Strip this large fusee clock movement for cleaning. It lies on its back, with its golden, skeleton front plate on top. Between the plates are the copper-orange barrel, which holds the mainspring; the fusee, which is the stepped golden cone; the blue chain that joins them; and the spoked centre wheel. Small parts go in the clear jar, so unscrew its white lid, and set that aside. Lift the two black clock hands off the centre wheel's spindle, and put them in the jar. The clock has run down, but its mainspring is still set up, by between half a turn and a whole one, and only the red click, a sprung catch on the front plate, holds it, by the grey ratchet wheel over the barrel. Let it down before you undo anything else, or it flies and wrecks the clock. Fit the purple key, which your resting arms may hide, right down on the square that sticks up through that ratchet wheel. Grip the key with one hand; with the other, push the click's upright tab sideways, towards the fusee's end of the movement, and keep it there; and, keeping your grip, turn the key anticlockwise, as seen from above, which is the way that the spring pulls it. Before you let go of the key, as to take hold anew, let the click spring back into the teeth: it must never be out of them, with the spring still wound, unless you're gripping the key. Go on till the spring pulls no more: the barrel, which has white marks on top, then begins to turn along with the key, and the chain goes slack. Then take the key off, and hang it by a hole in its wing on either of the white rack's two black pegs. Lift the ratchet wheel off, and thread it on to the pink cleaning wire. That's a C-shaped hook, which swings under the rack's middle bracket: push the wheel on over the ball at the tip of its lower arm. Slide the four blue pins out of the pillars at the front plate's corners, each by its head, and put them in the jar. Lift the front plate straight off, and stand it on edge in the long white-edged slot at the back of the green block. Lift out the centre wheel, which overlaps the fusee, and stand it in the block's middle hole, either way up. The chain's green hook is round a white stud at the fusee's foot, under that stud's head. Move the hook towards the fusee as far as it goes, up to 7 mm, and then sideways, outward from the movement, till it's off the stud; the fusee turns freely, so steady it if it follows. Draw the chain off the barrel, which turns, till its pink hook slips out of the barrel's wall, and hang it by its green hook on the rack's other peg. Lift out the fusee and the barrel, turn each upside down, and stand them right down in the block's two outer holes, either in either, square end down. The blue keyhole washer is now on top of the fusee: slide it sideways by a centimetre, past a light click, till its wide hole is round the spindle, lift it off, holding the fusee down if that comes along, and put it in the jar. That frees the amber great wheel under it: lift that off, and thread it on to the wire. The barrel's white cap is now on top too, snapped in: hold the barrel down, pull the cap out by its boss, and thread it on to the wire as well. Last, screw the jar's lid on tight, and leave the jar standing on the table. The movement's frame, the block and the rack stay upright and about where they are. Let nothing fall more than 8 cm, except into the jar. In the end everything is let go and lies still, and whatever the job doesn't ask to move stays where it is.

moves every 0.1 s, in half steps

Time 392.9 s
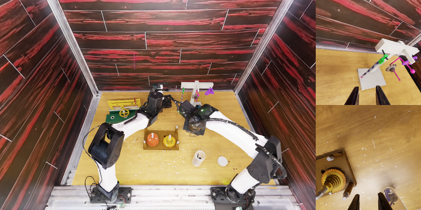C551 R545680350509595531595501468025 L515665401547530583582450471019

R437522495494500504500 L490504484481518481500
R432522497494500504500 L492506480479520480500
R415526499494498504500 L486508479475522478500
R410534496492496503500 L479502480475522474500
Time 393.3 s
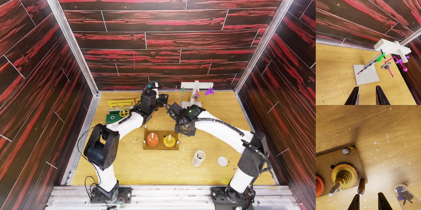C551 R534684350508595529595501470025 L511663400556531577574440470019

R412538496492498503500 L478498477473526470500
R428530497495498502500 L485502477475524474500
R434528498 L484500474473528470500
R439526496495500502500 L483498471470530467500
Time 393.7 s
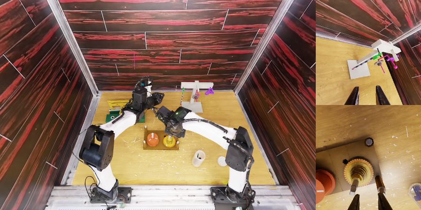C551 R523689350507596527596501472025 L506662399566529569562427471019

R452522498 L475496469467534463500
R464520495 L471492469465534462500
R483514494 L473490466465536459500
R489508495 L476488463465538459500
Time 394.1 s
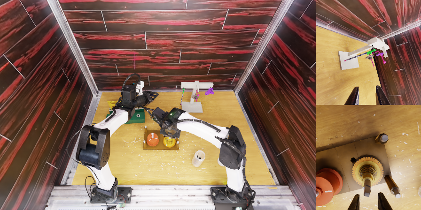C551 R518691351507596527596501472025 L497660397578524557544413477019

R491506495 L476486463466538458500
R491506495 L477486466466538458500
R492506494 L491494473475530469500
R494508495 L492502476476530472500
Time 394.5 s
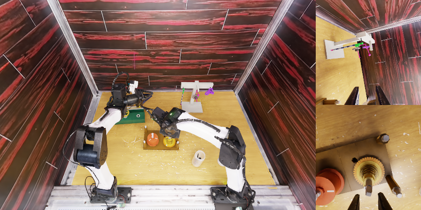C551 R517691351506596527596502472025 L492654394588514545524405483019

R496508494 L494512481475528474500
R498504495 L487516486473526475500
L488520492478518482500
L493518492480518486500
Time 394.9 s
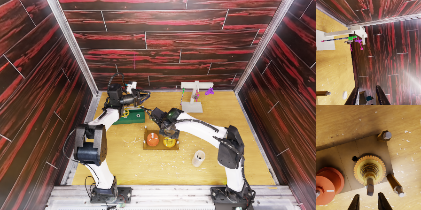C551 R517692350506597525596501472025 L489653392593508537512401489019

L496516491482518486500
L492518494483516485500
L488520496481516484500
L495522497483512489500
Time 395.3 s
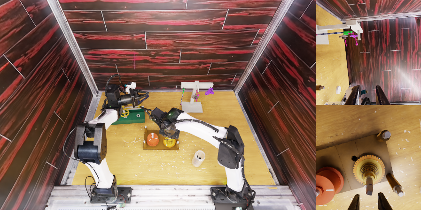C551 R517692350507597525596501472025 L487652391595502531505400493019

L496520498485512490500
L496518498487510491500
L497522501488508494500
L498528504488506496500
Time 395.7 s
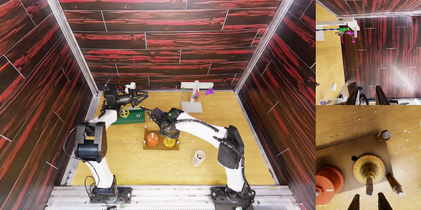C551 R517692350507597525596501472025 L486651390596499528501400495019

L503528504489506499500
L502530505489504499500
L502530505489504499500
L503530508491504500500
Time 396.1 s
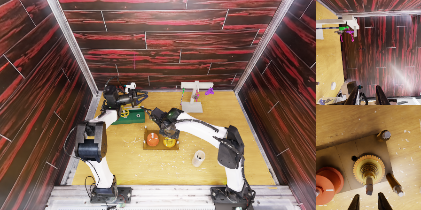C551 R517692350507597525596501472025 L486651390596499527500400497019

L501528507491502500500
L501516503
hold
hold
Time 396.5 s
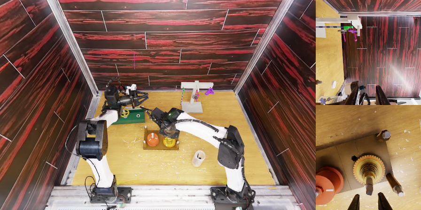C551 R517692350507597525596501472025 L486654391596500526500400500019

hold
R502504501
R502506501
R502514501
R503522504501498498500
R505530503
R505530503
R505530503
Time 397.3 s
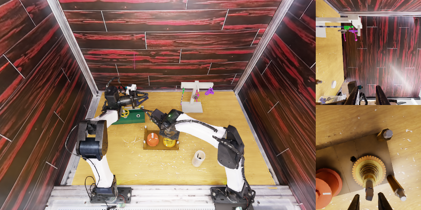C551 R517695350507597525596500472025 L486654391596500526500400500019

R504522505
R504522505
R504524505
R505524503
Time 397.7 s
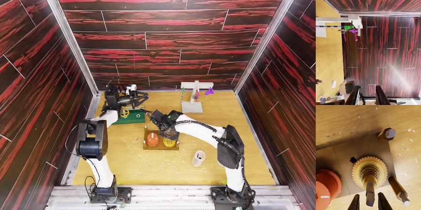C551 R517697350506597525596501472025 L486655391596500526500400501019

R505522503
R505516503
R506514501
R508514502
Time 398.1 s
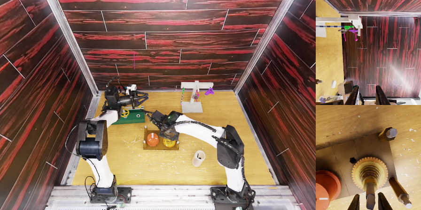C551 R517697350506597525596501472025 L486655391596500526500400501019

R508512502
R509512500
R506510501
R504506500
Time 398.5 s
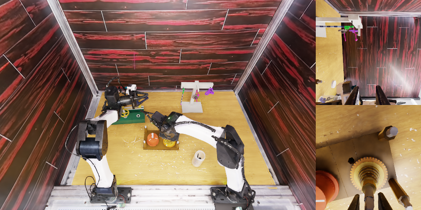C551 R517699350507597525596500472025 L486655391596500526500400501019

R503502504
hold
hold
hold
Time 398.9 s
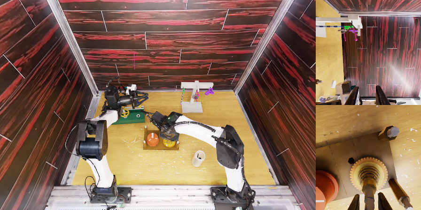C551 R517699350507597525596500473025 L486654391596500526500400500019

hold
hold
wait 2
R500500500503500499475 L497500501500500500510
R500500500503500499475 L493500501500500500510
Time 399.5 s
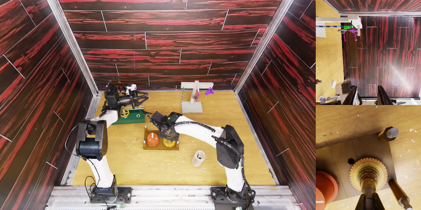C551 R517699350507596525596500473011 L486654391596500526500400500026

R500498500500502500490 L495500502500500500506
R504496502501502498490 L496500500
R502488501501502498490 L503500499
R500482500 L508500497
R502472501 L508500497
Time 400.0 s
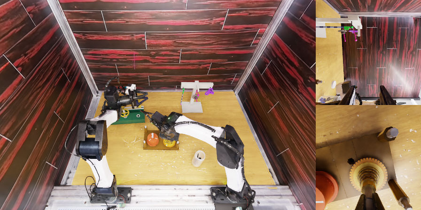C551 R517699350507596525596500473011 L486654391596500527500400500029

R502462501 L507500499
R503450504 L504500500
R503442504 L504500500
R503436508503500508490 L504500500
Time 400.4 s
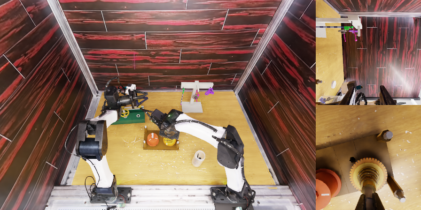C551 R517694350507596526596500473011 L486654391596500527500400500029

R501434512503500513490 L504500500
R501430521503498524490
R498416530505496539490
R490402537508492554490
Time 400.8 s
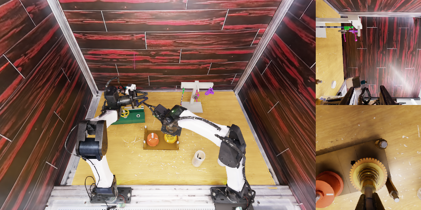C551 R519689354502597525596505472011 L486654391596500527500400500029

R484392541513488563490
R475396541513486567490
R468404540513484567490
R465410543512482569490
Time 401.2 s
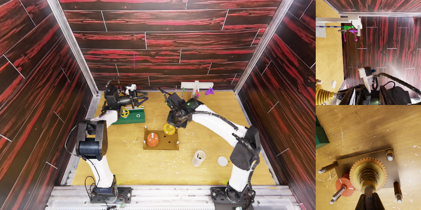C551 R520680361478593528592530474011 L486654391596500527500400500029

R463408542514480570490
R462402543516480574490
R460396543520480575490
R458392543522478576490
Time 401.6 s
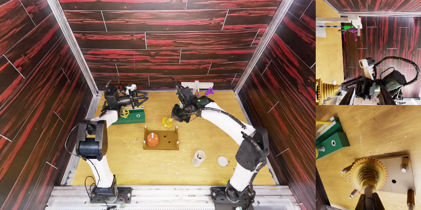C551 R521675369455584529582552475011 L486654390596500526500400500029

R458388543523478577490
R458386543526478576490
R461386541526478576490
R462382539528478577490
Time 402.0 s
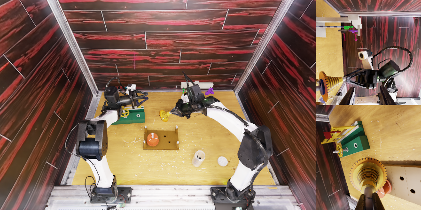C551 R519672377433568530565573479011 L486654390596500526500400500029

R464380540527478579490
R465382538530478578490
R467386537528478577490
R470402523525478560490
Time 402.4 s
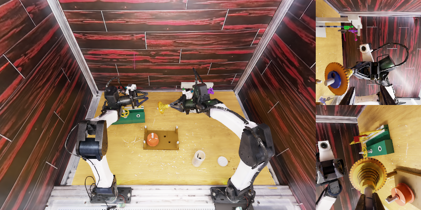C551 R518665384416544532541590485011 L486654390596500526500400500029

R473414522524478555490
R476420517523480552490
R480426517522480549490
R486432509520482540490
